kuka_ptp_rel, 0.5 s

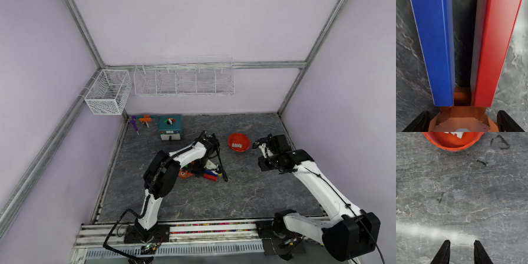R joints 10 66 56 -56 0 0, 262 -259 145, 40 7 -91, 18 -98 0, 23. L joints -43 118 90 -63 -5 66, 292 57 38, 3 10 -99, -95 32 1, 72. Camera -106 77 873, 63 -2 -78, -3 -100 0

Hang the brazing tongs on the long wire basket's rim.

R: GRIP(23.2)
L: PTP_REL {A1 -0.09, A2 0.05, A3 -0.15, A4 0.17, A5 -0.02, A6 -0.10}
L: GRIP(72.1)
